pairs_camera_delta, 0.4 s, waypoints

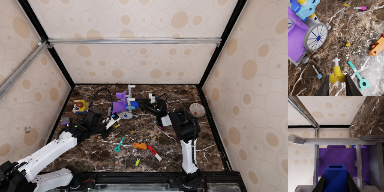R -46 38 924, -87 -39 31, -1 64 77, 30. L -183 186 802, 48 14 87, 57 70 -43, 27. Camera 888, 1 -64 -77

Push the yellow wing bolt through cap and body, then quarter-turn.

R: position x=+0 y=+0 z=+0 rotation rx=-0.1 ry=+0.0 rz=+0.0 grip=-6 | L: position x=+72 y=-50 z=+23 rotation rx=+6.8 ry=-21.6 rz=-34.5 grip=-5
